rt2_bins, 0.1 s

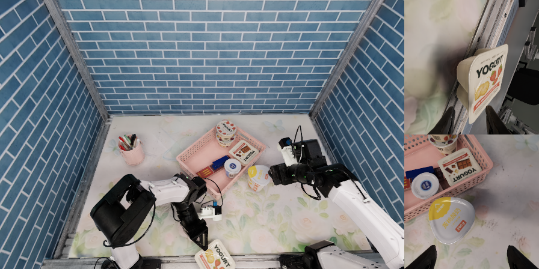R 285 -231 181, 56 14 -82, 25 -97 1, 79. L 72 63 58, -65 -39 -65, -54 -36 76, 39. Camera -115 77 874, 64 -2 -77, -2 -100 1

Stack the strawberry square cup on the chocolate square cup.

0 128 128 128 128 128 128 38 126 127 127 128 128 128 147
